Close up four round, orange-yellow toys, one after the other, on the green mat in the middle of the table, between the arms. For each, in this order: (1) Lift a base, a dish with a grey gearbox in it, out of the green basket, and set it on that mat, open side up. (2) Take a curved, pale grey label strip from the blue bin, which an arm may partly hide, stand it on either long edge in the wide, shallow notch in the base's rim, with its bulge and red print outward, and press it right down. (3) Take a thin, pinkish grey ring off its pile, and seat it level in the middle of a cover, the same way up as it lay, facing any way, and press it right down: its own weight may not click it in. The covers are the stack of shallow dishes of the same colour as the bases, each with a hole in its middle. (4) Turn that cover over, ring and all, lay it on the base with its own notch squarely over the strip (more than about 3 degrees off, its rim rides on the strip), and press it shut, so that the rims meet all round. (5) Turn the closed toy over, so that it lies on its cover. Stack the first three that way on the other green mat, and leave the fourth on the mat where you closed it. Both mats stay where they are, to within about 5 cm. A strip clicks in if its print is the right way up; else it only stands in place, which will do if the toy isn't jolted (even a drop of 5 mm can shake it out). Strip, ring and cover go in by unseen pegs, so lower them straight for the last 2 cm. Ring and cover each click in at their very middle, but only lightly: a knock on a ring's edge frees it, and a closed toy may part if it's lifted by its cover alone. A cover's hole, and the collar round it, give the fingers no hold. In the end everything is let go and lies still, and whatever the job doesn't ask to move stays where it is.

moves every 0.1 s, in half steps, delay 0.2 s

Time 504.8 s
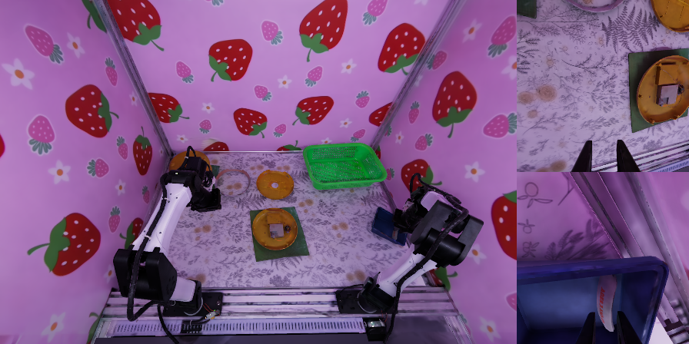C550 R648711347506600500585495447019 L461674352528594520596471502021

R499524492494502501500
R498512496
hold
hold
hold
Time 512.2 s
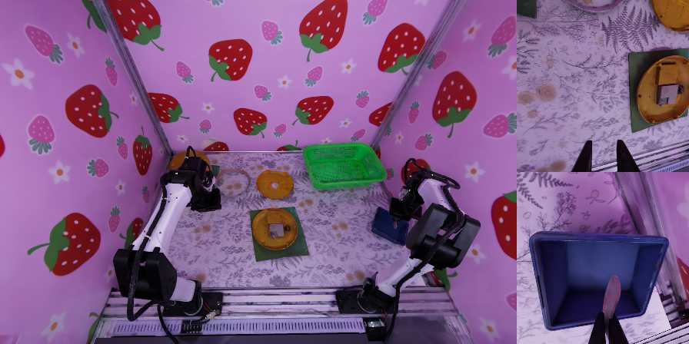C550 R638695352507600499590493456004 L461674352528594520596471502021

R438476498491466499497
R432474499493462499497
R430476495493462499497
R440480493491466499497
R434484489491464499497
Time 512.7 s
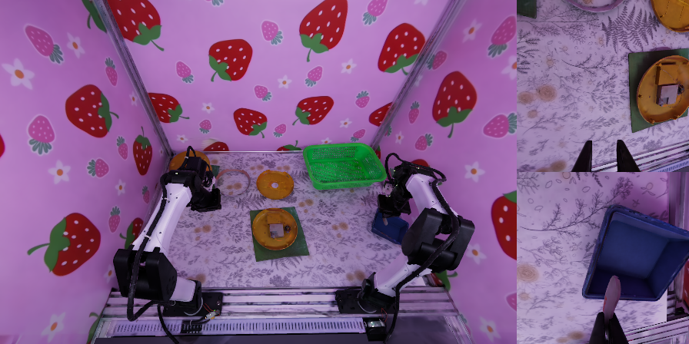C550 R625690352507600497597492477004 L461674352528594520596471502021

R430486489489462500497
R437490490491466499497
R431494486491464499497 L521510504497514497479
R429496483491464499497 L541522509495526493479
R437498481491468499497 L547526508494530492494
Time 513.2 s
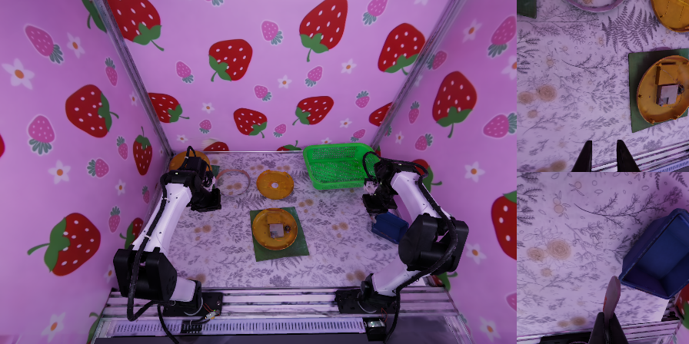C550 R610686352508600496600492502004 L461674352528594520596471502014

R431504477489464500497 L556526513495534489500
R430510474487462501497 L561524515499538487500
R437512475487466501497 L557518517502534488500
R431516471487464501497 L564522518503538486500
R428516470487462501497 L571524519504540483500
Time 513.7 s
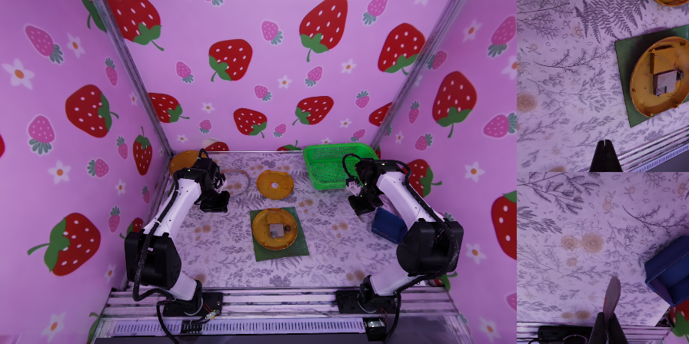C550 R596684351509600497596492525004 L469681352534594508594467487000

R437516470487468501497 L565520520504536485500
R433518470489464500497 L571526519505538482500
R431520467489464500497 L574528520507538480500
R439520470489468500497 L565522520507534482500
R435518471490464502497 L571526519507536480500
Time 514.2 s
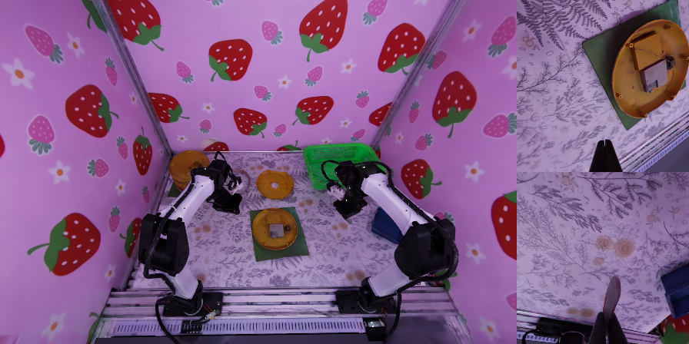C550 R582685348510599497588493547004 L481687354541591498586460469000

R432520473490462502497 L576526520508540477500
R444520476490468502497 L566520517507534480500
R432524475490464502497 L572524515506536478500
R429528476492462501497 L575526513505538476500
R439528480492468501497 L565520514506534478500
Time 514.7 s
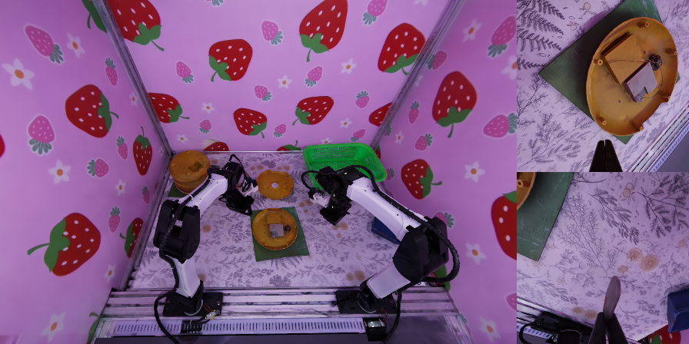C550 R569686344510599498574494567004 L493695356548587489574453452000

R431530482492464501497 L569528509506536478500
R427530483494462502497 L573530508506538478500
R436528488494468502497 L568522510506534478500
R426526486497464503497 L572528506506536478500
R423526488498464505497 L573532503506538478500
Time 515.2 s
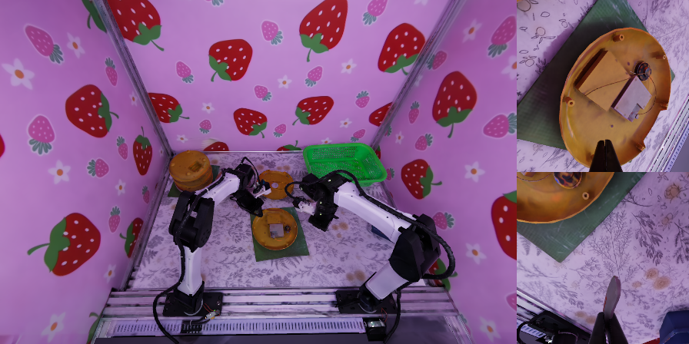C550 R557688339510599498556496583003 L504701358553582480558448437000

R427526488498466505497 L567528504504534479500
R421532484498464505497 L548520499504524483500
R419534483500464504497 L524506496502514488500
R423534483500466504497 L513494499501508491500
R419536478500464504497 L510494498499504492500
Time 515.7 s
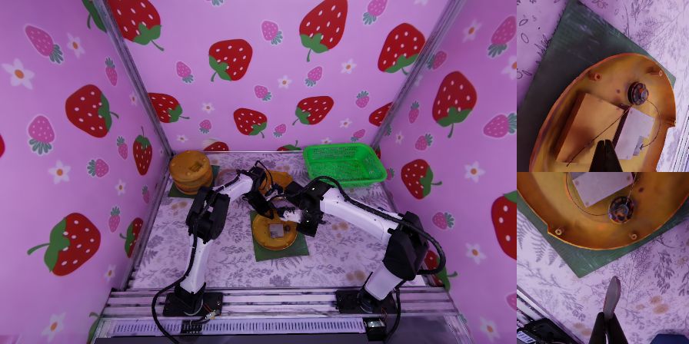C550 R544691336508600501536496593003 L515708359555579472541445427000

R420538480501466506497 L509494501499504492500
R419538478501466506497 L508496499499504494500
R442532486500476504498 L506498499498502494500
R449530487500480504498 L504500500
R456528489500482504498
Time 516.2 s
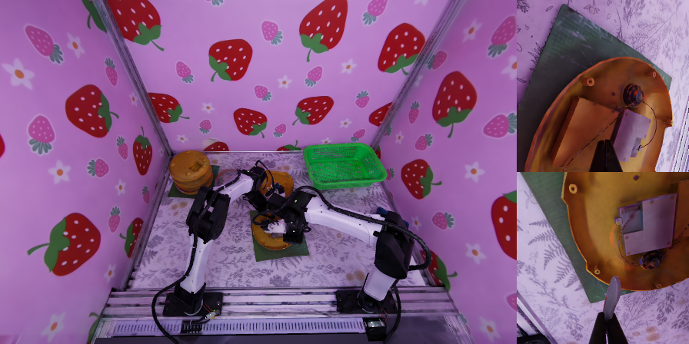C550 R530695331504600504515495599003 L516707359557577472537445425000

R454530485499482503498
R456530484499484503498
R464528487498486501498
R467524490498488501498
R470524491498488501498
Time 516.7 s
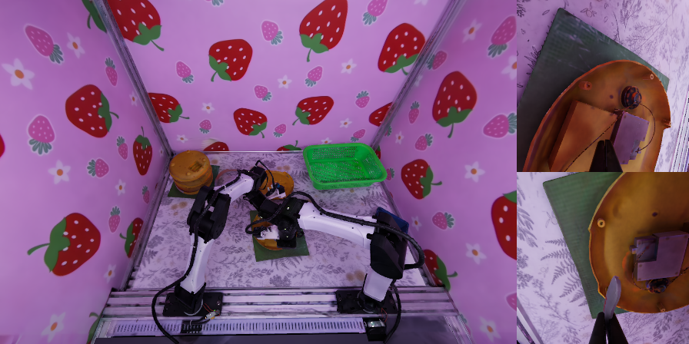C550 R524698328501600506505494600003 L517707359558576471536444426000

R473524492498490501498
R474526490498490501498
R476526491497490499498
R480524493497492499498
R485522496497494499498
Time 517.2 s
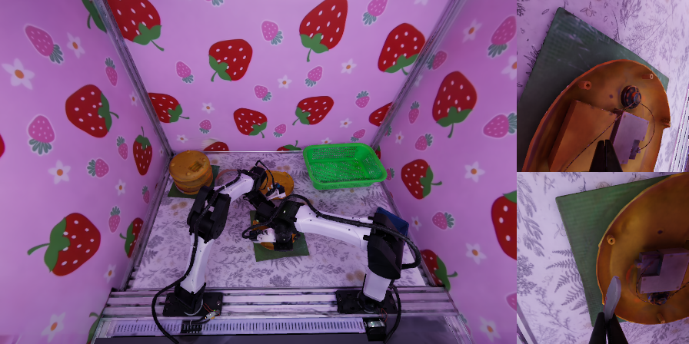C550 R520698326500600507500493600003 L517707359558576471536444426000

R488520497
R488518497
R489518496
R489518496
R492518497
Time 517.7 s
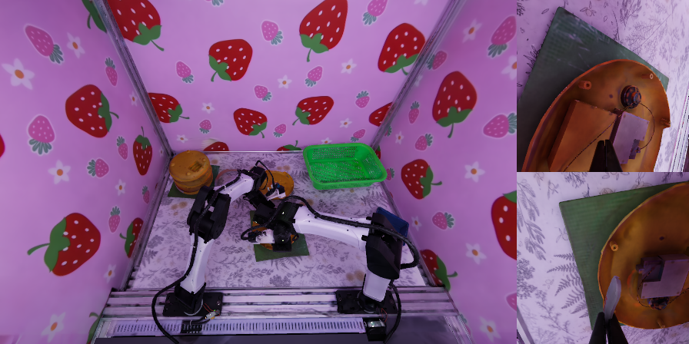C550 R519699326499600507498493600003 L517707359558576470536444426000

R495512498
R496504500
hold
hold
hold
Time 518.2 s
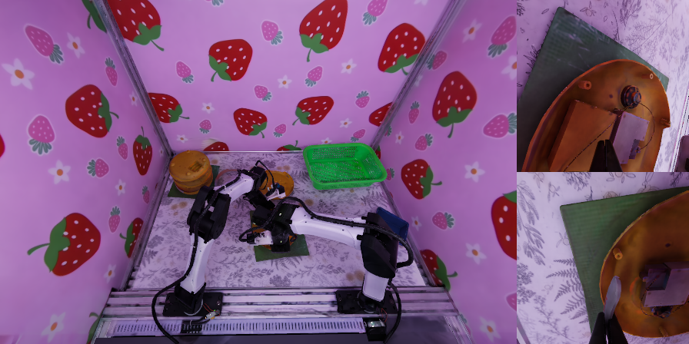C550 R518701326500600506497494600003 L517707359558576470536444426000

hold
R503508497496500500498 L498510501
R504516494491498499498 L495522504
R505524496492498501498 L497528503
R507528497494500501498 L496532502
R509524496 L497524499
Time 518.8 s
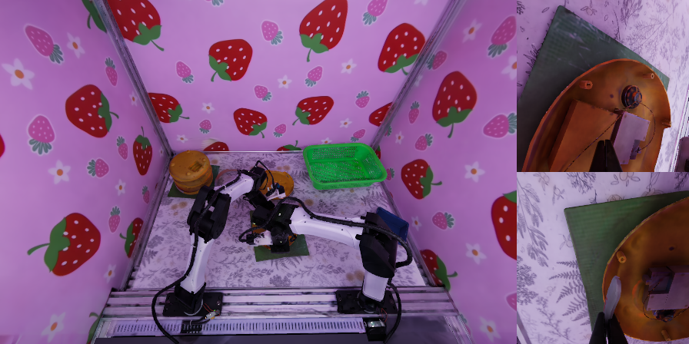C550 R517702325499600504496496600003 L517708359558576470537443426000

R512526497 L497518497
R513526499 L496512495
R513528499 L496512495
R515530500498502494498 L495512493
R519534498497502493498 L495512493
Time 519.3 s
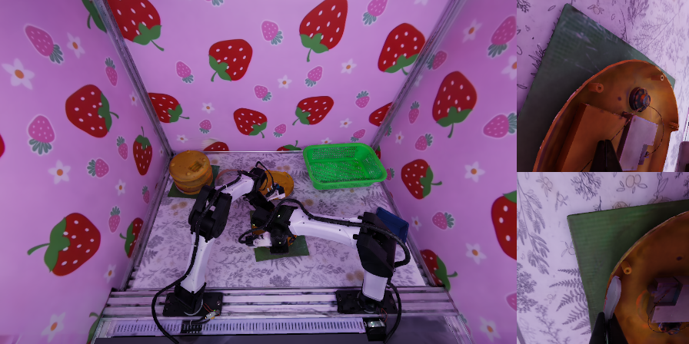C550 R516705325497600503495497600003 L517710360558576471537444426000

R523534497497502493498 L496510495
R526528495496502491498 L497508497
R524522496496502491498 L497508497
R524522496496502491498 L497508497
R524522496498502490498 L497508497
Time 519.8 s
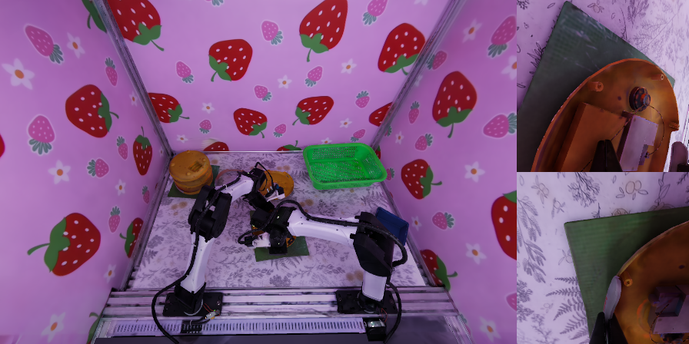C550 R515707325495600503495497600003 L517710360559575470536443427000

R524522496496502491498 L497508497
R525522498496502491498 L497508497
R524520496496502491498 L497506497
R524520496498502490498 L497506497
R524520494498502490498 L497506497
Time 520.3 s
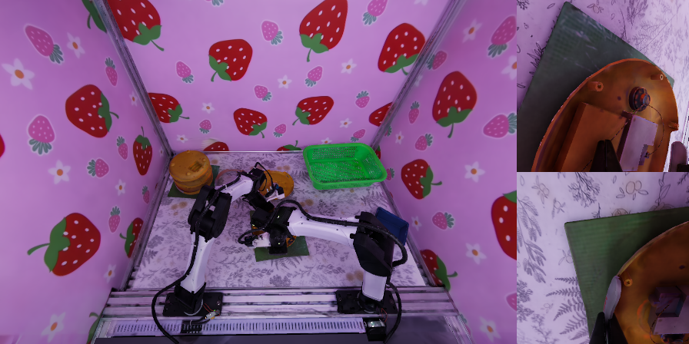C550 R515707325495600502495497600003 L517710360559575470536442427000

R524520494498502490498 L497506497
R524520494498502490498 L495506498
R524520494498502490498 L495506498
R524518494498502490498 L497506497
R524518494498502490498 L497506497
R524518494498502490498 L497506497
R524518494498502490498 L495506498
R524518494498502490498 L495506498
R524504494498502490498 L495506498
R524488494498502490498 L497506497
R524474494498502490498 L497506497
R524460494498502490498 L497506497
R522462495498502490498 L495506498
R521466498499502492498 L495506498501500506500
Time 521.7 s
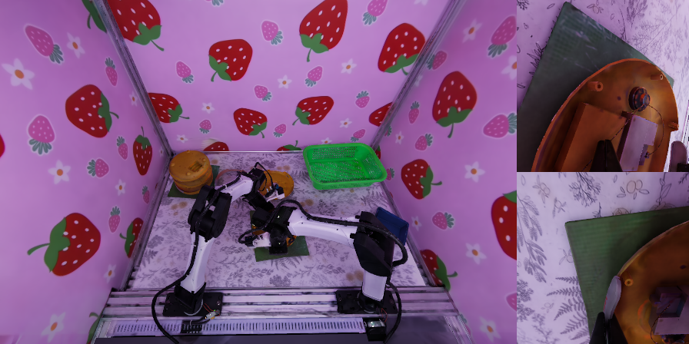C550 R515706325495600502495498600003 L517710360560574470536442427000

R519474498499502494498 L495506498501500506500
R517478499 L495506498501500506500
R517478499 L494508501501500506500
R515478500 L494506501502500506500
R515480500 L494506501502500506500
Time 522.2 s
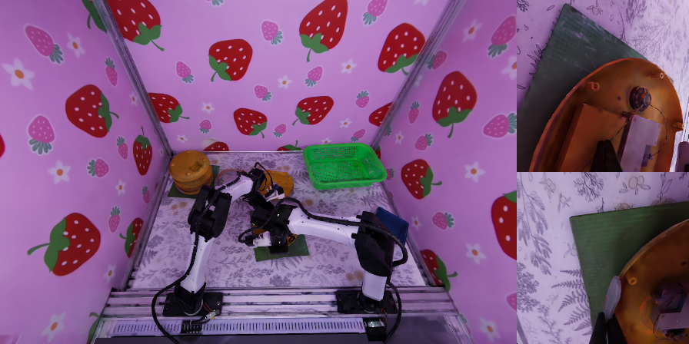C550 R516705324497600501495499600003 L517710360560574470535442427000

R513484501 L494506501502500506500
R512488502 L494508501501500506500
R508488503 L494508501501500508500
R504490505 L494508501503500507500
R500494504 L494508501501500508500
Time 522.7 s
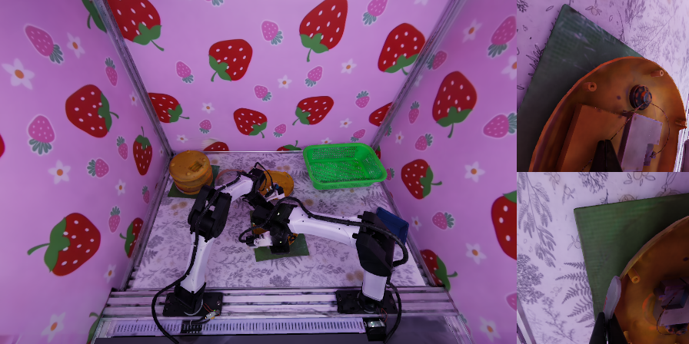C550 R517703324499600499495501600003 L517710360560574470535442427000

R500498504 L494508501501500508500
L494508501501500508500
L494508501501500508500
R497502503 L494508501501500508500
R497502503 L494508501501500506500
R497502503 L494508501501500506500
R496502502 L494508501501500506500
L494508501501500506500
R496502502 L494508501501500506500
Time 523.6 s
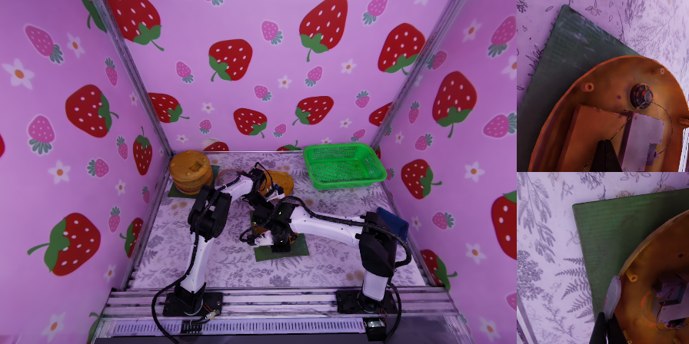C550 R518702324500600500495500600003 L517710360560574470535442427000

R496502500 L492508501501500506500
R496502500 L492508501501500506500
R496500500 L494508501501500506500
R496502500 L495508498502500506500
R497502499 L497508497502500506500
L498508494501500506500
L501508491501500506500
L499508492501500506500
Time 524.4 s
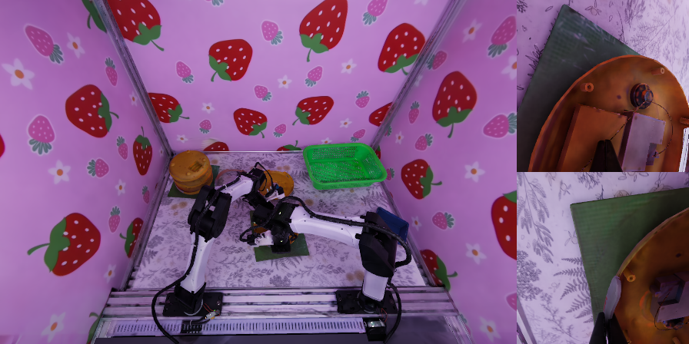C550 R518702324500600501495499600003 L517710360560574470535442426000

L499508492
L499508492
L499508492
L499508492
L499508492
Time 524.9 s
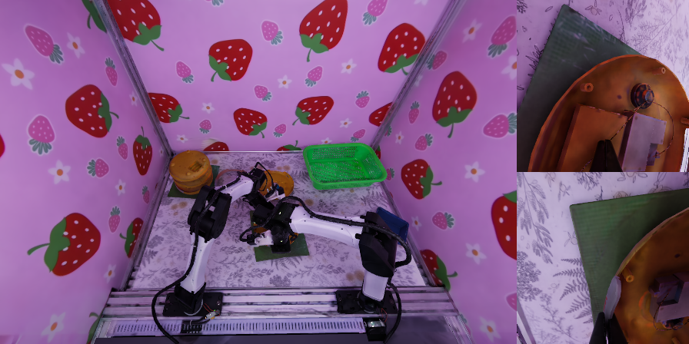C550 R518702325499600501495499600003 L517710359559575471535443426000

L499508492
L499508492
L499508492
L499508492
L499508492
L499506494
L499506494
L499506494
L499506494
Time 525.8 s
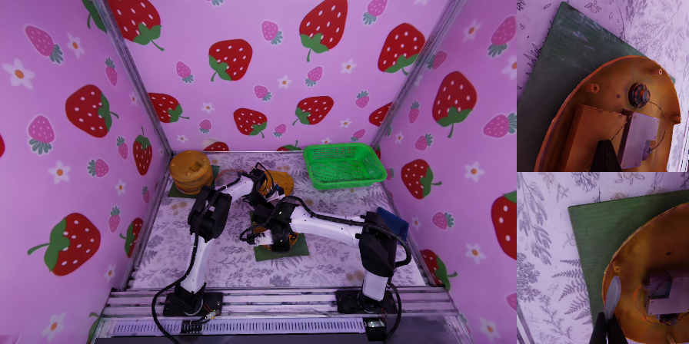C550 R518702325499600501496499600003 L517710359559575471536444426000

L499506494
L499504494
L499506494
L499506494
L499506494
L499506494
R504500500500496500498 L500506496
R511500500502492499498 L500508496
R514498498502488499498 L500508496
R515494500503486501498 L500508496
R508490503502488506498 L500508496
R502490506502492506498 L500508496
R496492506502494506498 L500508496
R493494505504496505498 L500508496
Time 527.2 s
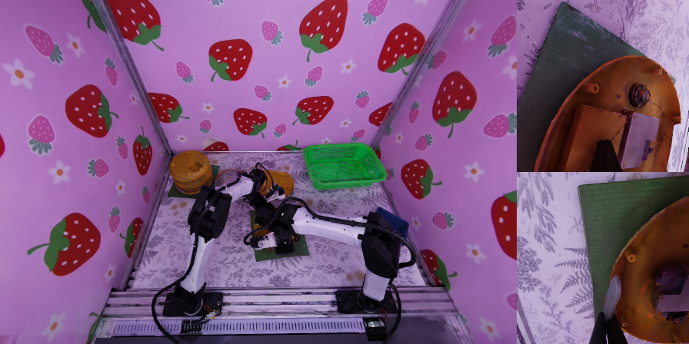C550 R522703323501600500490500600003 L517710359559575471536444425000

R493498505504496505498 L500508496
R493504505504498505498 L498508496
R492506506 L500508496
R492508506 L500508496
R490510507 L500508496
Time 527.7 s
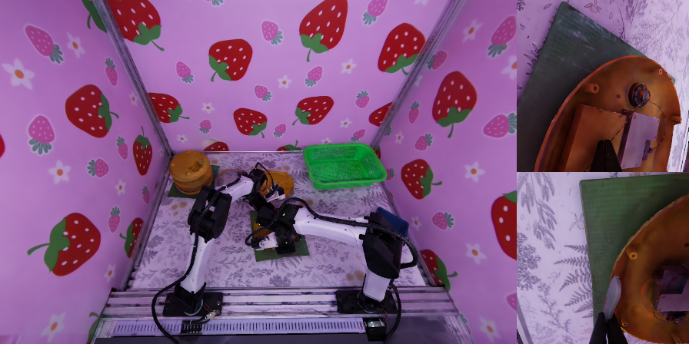C550 R522703323501600500489500599003 L517710359559575471536444425000

R490512507 L500508496
R492508506 L500508496
R492506506 L500508496
R492504506 L500508496
R493502503 L500508496
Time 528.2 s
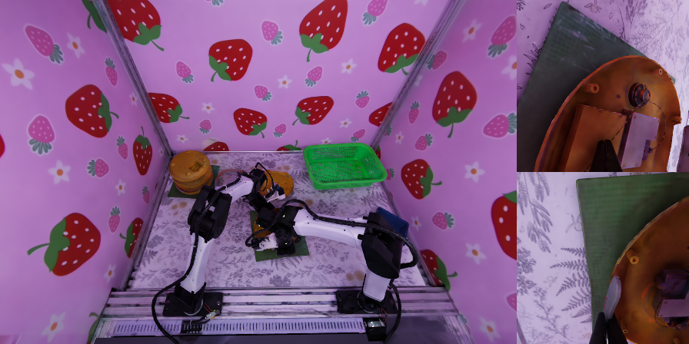C550 R522705324501600501489499599003 L517710359559575471536444425000

R493502503 L500508496
R493502503 L498508496
R494502502 L500508496
R496502502 L500508496
L500508496
L500508496
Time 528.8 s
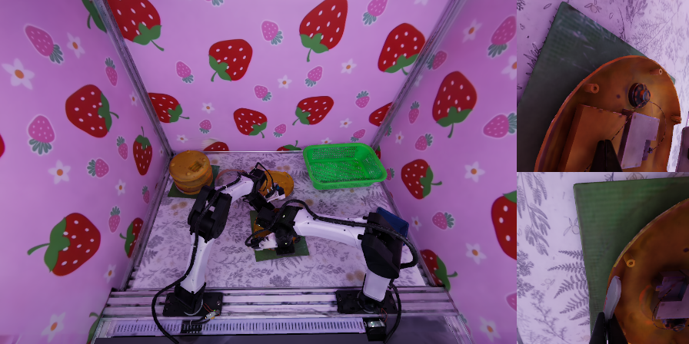C550 R521705324499600502489498599003 L517710359559575471536444425000

L500508496
L500508496
L500508496
R503506501 L500508496
R503512501 L500508496
R501516502 L500508496
R499520503 L500508496
R500522500 L500508496
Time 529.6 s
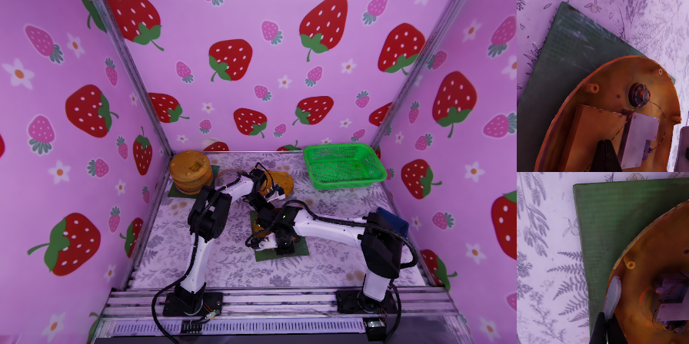C550 R521706324499600503488497599003 L517710359559575471536444425000

R500526500 L500508496
R500520500 L500508496
R500518500 L500508496
R500516500 L500508496
R500512500 L500508496
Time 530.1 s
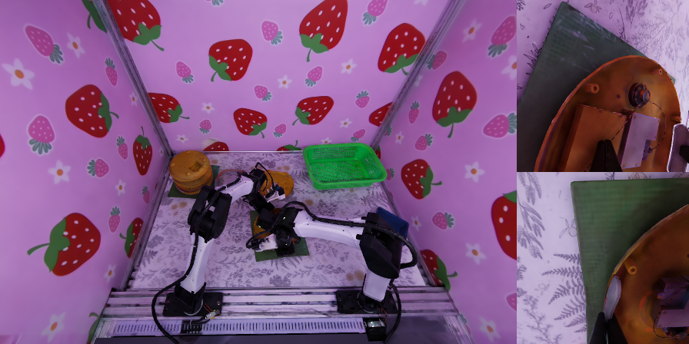C550 R521708325498600503486497599003 L517710359559575471536444425000

R500512500 L498508496
R500512500 L498508496
R502512499 L500508496
R502510499 L500508496
R502510499 L500508496
R502510499 L498508496
R502510499 L498508496
R502510499 L500508496
R502510499 L500508496
R502510499 L500508496
R502510499 L500508496
R502508499 L498508496
R502504499 L498508496
R500500500 L498508496
R500500500497502499519 L500508496
R498500501497502499519 L498508496
R498498501497502499514 L498508496
R496490500 L500508496
R494484501 L500508496
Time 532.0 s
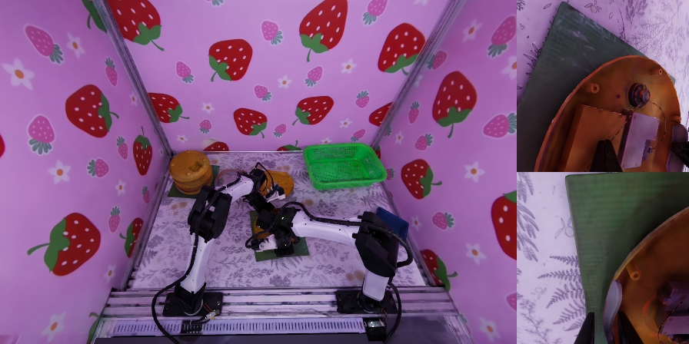C550 R522710325501600502488498599020 L517710359559575471536444425000

R494484501 L500508496
R494464501 L500486496
R496446500 L499464498
R496434502502494504506 L496448500496492506520
R502430499503490503506 L491432504493488505520
R503434503507478506500 L486426513491474504515
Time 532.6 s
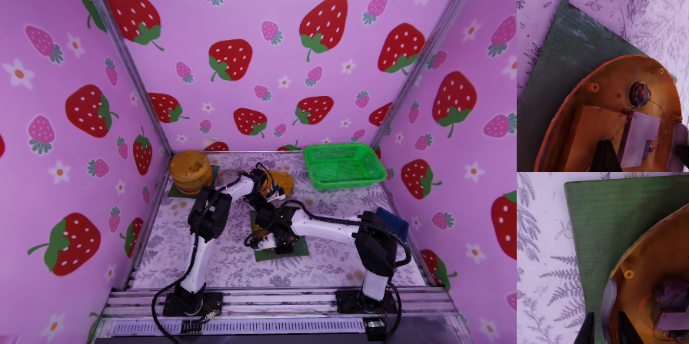C550 R521707325500600502488498599022 L517710359557577471537445425003

R504440509509466507500 L478426525492464506500
R504448514512456508500 L474422531491452504500
R502452519515450509500 L474416535492446501500
R498454520517448508500 L478414535490444498500
R496454521519444509500 L480420530489442496500
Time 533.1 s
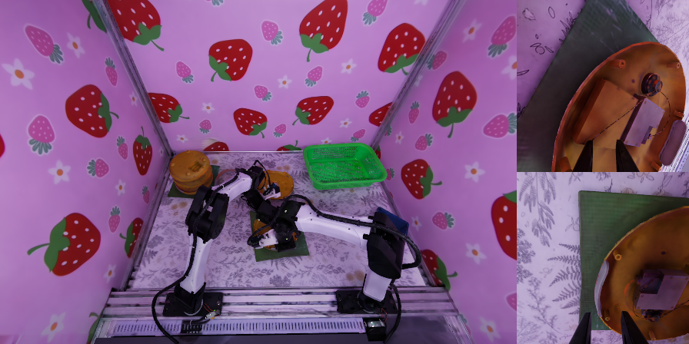C550 R520699327497600504475495597026 L510708361549583474555447436020

R492454523522444510500 L480428528489442496500
R491454525523444512500 L481432528489442496500
R490454526524444511500 L483434531493442494500
R490456526524444511500 L484436533497440493500
R490458526523444514500 L482438534499440492500
